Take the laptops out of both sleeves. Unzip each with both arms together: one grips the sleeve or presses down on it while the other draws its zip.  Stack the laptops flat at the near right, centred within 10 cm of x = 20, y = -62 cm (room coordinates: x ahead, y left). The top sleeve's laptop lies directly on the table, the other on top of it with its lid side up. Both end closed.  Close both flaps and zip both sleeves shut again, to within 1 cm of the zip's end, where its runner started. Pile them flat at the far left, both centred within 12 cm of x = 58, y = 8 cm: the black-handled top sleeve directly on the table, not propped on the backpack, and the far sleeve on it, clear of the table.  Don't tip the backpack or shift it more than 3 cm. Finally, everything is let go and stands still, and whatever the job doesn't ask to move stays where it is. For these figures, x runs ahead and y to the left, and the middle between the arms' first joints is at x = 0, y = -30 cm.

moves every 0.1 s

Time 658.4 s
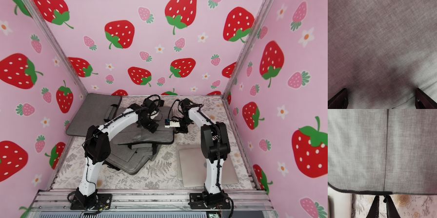C551 R514707363458591497498502600013 L472703371512597520583501445089

R500498502 L497510493496501503500
R500498502 L497511493496502503500
R500498502 L497511493496501503500
R501498502501500500506 L497511493496501503500
R501498501 L497511493496502503500
L497511493496502503500
L497511493496501503500
L497511493496501503500
L497511493496502503500
L497511493496502503500
L497511493496501503500
L497511493496501503500
L497511493496501503500
L497511493496501503500
L497511493496501503500
L497511493496501503500
L496511493496502503500
L495512492496501503500
R501498492 L496512492496501503500
R501499483 L496512492496501503500
R501499476 L496512492495501503500
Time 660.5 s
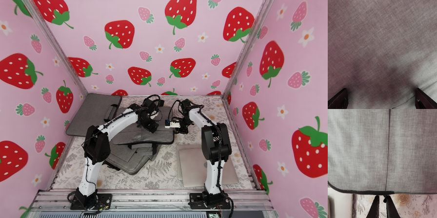C551 R514706362458591500499500600013 L472703371513597520583501444089

R501499474 L495512492495501503500
R501500476 L495513492496501503500
R501500479498500499500 L495513493496501503500
R500500480 L495513493496501503500
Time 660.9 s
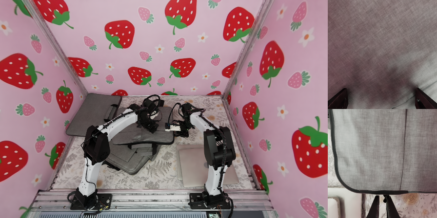C551 R514706357458591501500498600013 L472703371513597520583500444089

R500500481497501499500 L495513493495501504500
R500500482497501500500 L495513493495501504500
R500500484 L495513493495501504500
R500500484497507500500 L495512494496500504500
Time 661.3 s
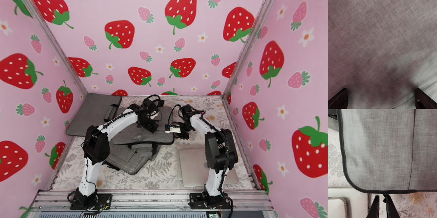C551 R514706354459591502502498600013 L472703371513597520583500444089

R500500484497512500500 L495512494496500504500
R500500487497511500500 L495512494496501504500
R500500493498508500500 L495512494496500504500
R499500498498505501500 L495513494496501504500
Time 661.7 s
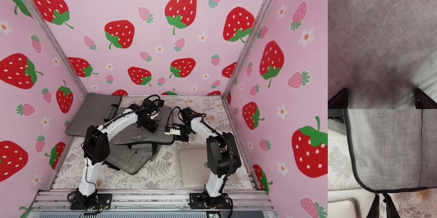C551 R514706351460591504509499600013 L472703371514597520583500444089

R499500497498504501500 L495513494496500504500
R499500497498503501500 L495513493495500504500
R499500497498503501500 L495513493495500504500
R499500498498503501500 L495513494496500504500
